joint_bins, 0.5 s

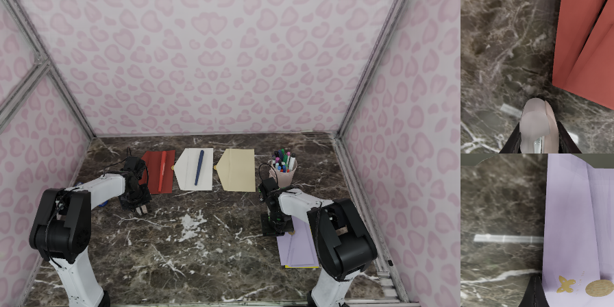R joints 19 100 54 -44 0 18, 262 -215 13, -1 -1 -100, 3 -100 1, 0. L joints -7 111 68 -34 -9 -32, 389 282 20, 22 12 -97, 44 -90 -1, 34. Camera -106 -57 917, 63 -1 -78, -2 -100 0

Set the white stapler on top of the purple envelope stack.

122 125 125 129 128 122 0 128 116 141 104 128 128 88
